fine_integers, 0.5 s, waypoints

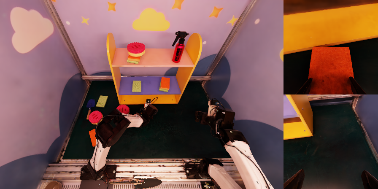R 288 -347 176, 78 -12 -62, -15 -99 0, 96. L 411 5 20, 76 -14 -63, -18 -98 -1, 54. Camera -54 62 799, 63 -1 -78, -1 -100 1
28817,-34681,17618,27629,-2101,13415,9649,41139,530,1988,27617,-2575,13166,5434

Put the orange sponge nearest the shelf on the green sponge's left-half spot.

28817,-34680,17618,27637,-2091,13419,9662,40458,1046,6336,27570,-2307,13396,1346
